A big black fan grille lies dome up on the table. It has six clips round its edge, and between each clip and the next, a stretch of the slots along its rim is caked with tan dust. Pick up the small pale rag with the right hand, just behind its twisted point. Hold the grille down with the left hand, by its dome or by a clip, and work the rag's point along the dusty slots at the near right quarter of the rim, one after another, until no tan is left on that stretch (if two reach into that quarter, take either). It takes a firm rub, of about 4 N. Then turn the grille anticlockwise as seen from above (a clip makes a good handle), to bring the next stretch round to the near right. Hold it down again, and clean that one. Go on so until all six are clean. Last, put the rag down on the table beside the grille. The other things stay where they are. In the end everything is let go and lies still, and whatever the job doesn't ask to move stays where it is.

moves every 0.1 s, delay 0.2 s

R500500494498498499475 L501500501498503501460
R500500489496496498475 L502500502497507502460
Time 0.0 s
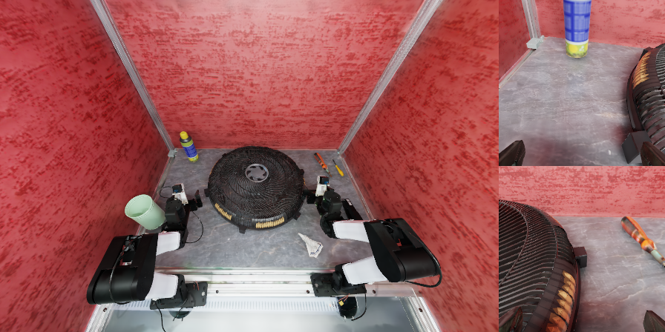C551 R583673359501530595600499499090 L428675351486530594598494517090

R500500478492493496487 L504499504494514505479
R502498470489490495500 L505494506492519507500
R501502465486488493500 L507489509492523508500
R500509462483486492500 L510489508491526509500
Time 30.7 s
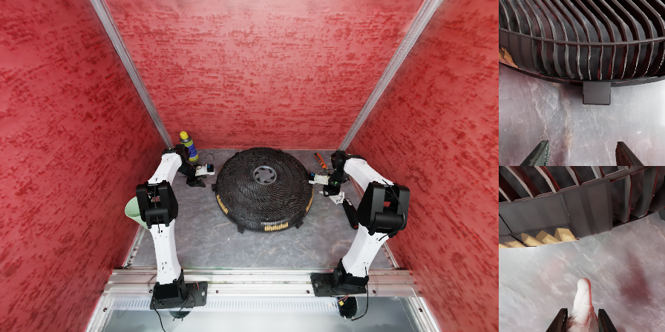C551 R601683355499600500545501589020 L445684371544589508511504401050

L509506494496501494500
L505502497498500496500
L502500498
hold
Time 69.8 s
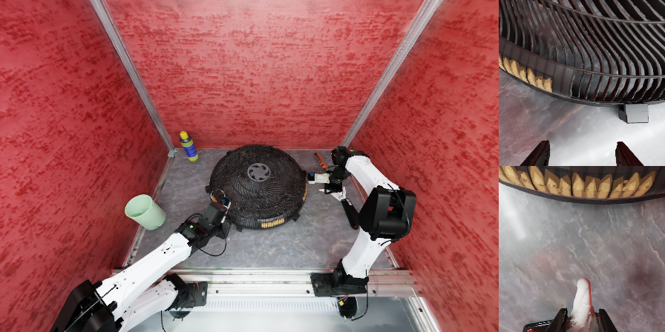C551 R598675354499600502528499596020 L469680318520585548592501461050

R495512512498505500490 L465505533496545499500
R493513511498504500490 L470502541498547497500
R492514510497503500490 L475503545499547496500
R492515511497502500490 L479505546499546495500
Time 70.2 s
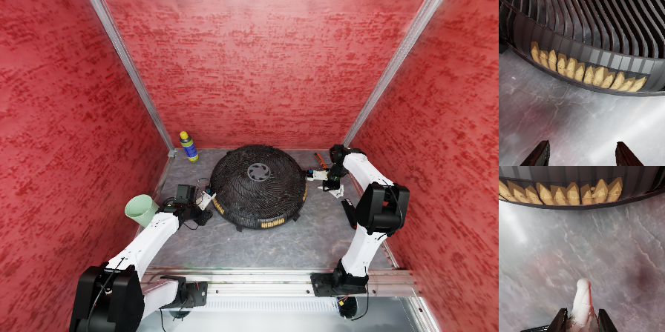C551 R598676358499600502532499595020 L451681333528589537578502437050

R492516511498502500490 L486507543498542494500
R491517509 L491509540496539494500
R491517509 L498511532495534493500
R490516512 L501513526494530493500
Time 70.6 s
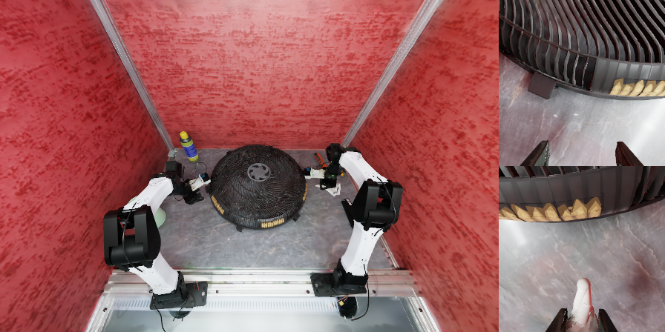C551 R596679361499600501534500594020 L441681355538589526549505413050

R493514510 L506516513492524492500
R495512507 L508517506491519492500
R497510504 L510515493490512491500
R498509504 L511512486491508491500
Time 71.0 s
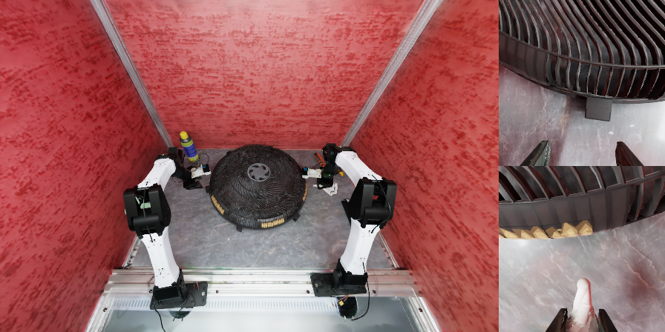C551 R594681363499600500534500594020 L439683370542589518526507404050

R498509504 L512510482491505491500
R498509504 L511509485492503491500
R498508503 L510509487493502492500
R498505502 L510508489493501492500
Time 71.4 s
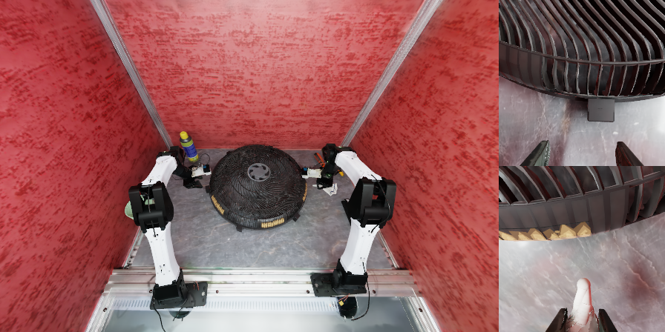C551 R594682364499600500534500594020 L440684369543589514521505402050

R499502501 L508508491494501493500
L506506493496500495500
L503503496498500497500
hold
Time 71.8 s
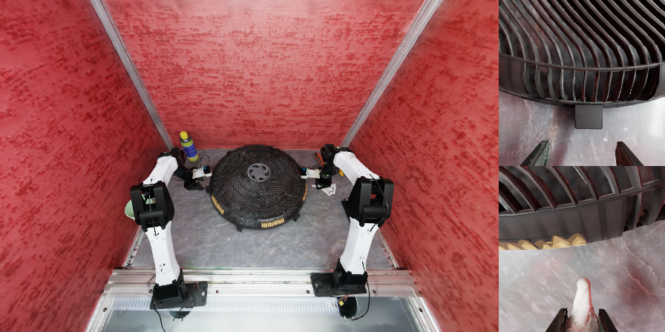C551 R594683365499600500534500594020 L442686367548587508520498402050

hold
hold
hold
hold
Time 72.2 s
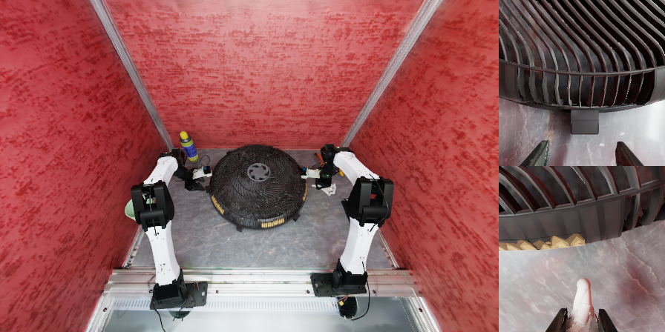C551 R594683365499600500534500594020 L442686366549587508520497402050

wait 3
L499499501
L499498501
R499501499 L501510500
R498501500 L504521499
R495502500 L508528501
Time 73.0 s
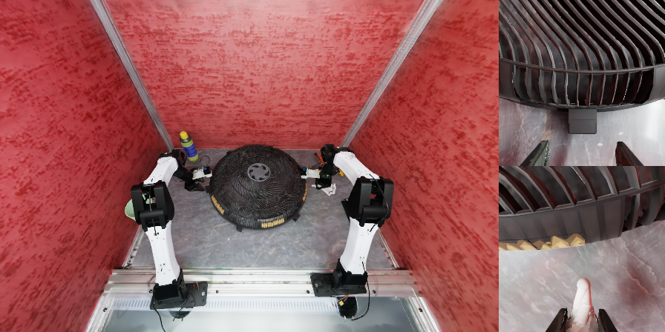C551 R594683365499600500534500594020 L442687366550587507520497402050

R494503500 L511524507
R494502500 L509514512504499501500
R494502501 L510513511503499501500
R494503501 L509513509
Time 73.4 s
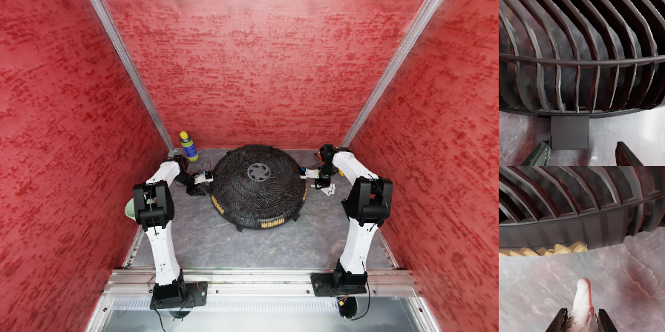C551 R592683365499600500534500594020 L444695364550587506520496402050

R493503501 L507513506501499500494
R493503502 L505511505500499500494
R495502502 L504509503500500500491
R497502502 L504508503499500500494
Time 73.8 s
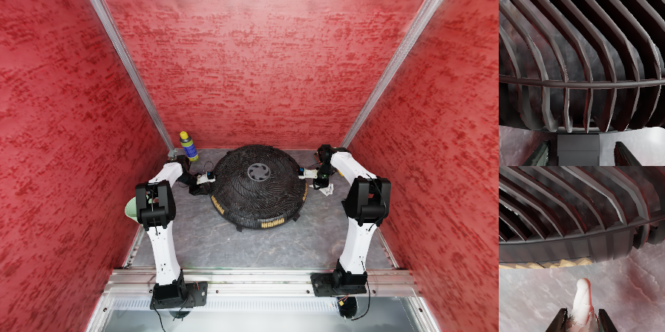C551 R590684365499600499534501594020 L445696366549587509520498402045

R499501502 L504508502
R500501502 L504507502
L504505502
L502502503
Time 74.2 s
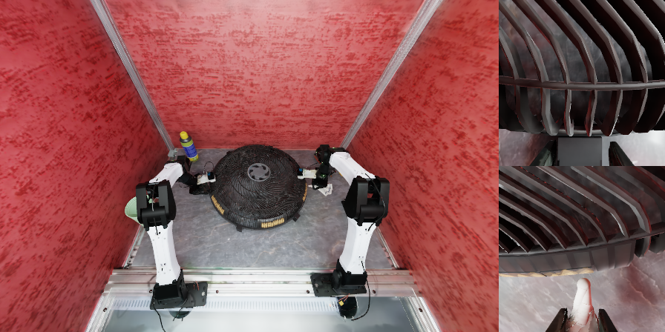C551 R590684365499600500534501594020 L446698366550587508520497402039

L501499503501499501471
L500498503501499501472
L500498501500500500484
L500498500500500500484
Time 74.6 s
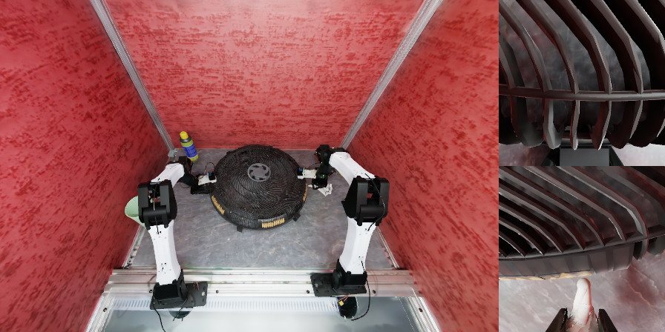C551 R590684365499600500534500594020 L446699366549587508520497402027

L500498500500500500484
R496500500 L500500500
R493500500 L500502500
R491500501 L500503500
R491500501 L500504500
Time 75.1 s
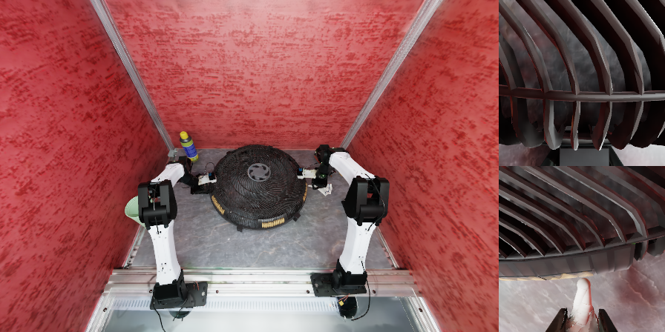C551 R589684365499600500534500594020 L446699366549587508520497402027

R491500502 L500506500
R490499502 L500506500
R491499502 L500506500
R491499502 L500506500
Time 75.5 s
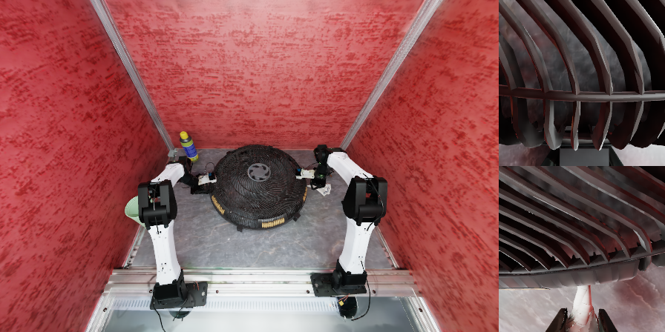C551 R588684365501600499535500594020 L446699366549587508520497402027

R491499502 L500506500
R491499502 L501506500
R491499502 L501506499
R491499502 L500506499
R491499502 L500505499
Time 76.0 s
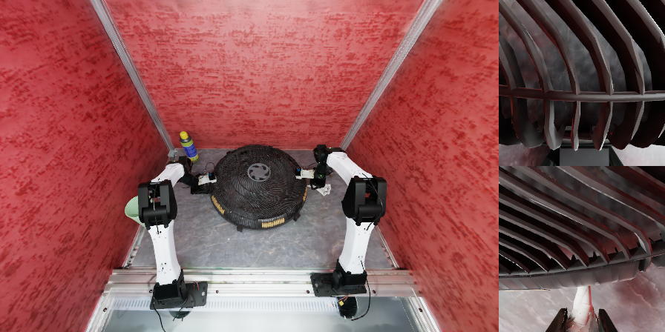C551 R588684365502600499535500594020 L446699366549587508520497402027

R491499502 L501505499
R492499502 L501505499
R492496499501499503490 L500505499
R491494496501499503490 L500505499
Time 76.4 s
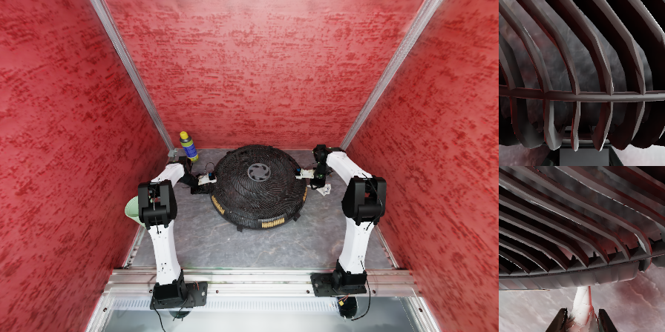C551 R588684365502600499536500593020 L446699366549587508520498402027

R491498492501499503490 L500505499
R490502487501499503490 L501505499
R499499475501499503490 L501505499
R507494466500498503490 L501505499
R496488473500498503490 L501505499
R485483485502499502490 L501505499
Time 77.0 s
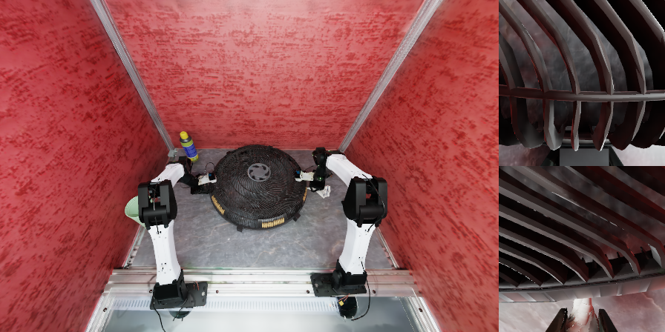C551 R587687360502600498536501593020 L446699366549587508520498402027

R488489492 L501505499
R489494490 L501505499
R496492478502499503490 L501504498
R504490465501498504490 L501505499
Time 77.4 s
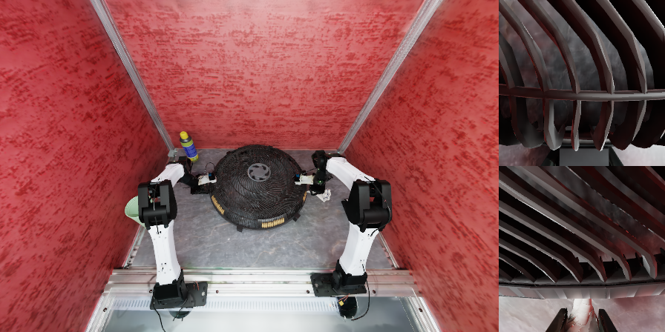C551 R586686357504600499536500593020 L446699366549587508520498402027

R493488470500498504490 L501505499
R484485486501499503490 L501505498
R488490496 L501504499
R490496494 L501504499
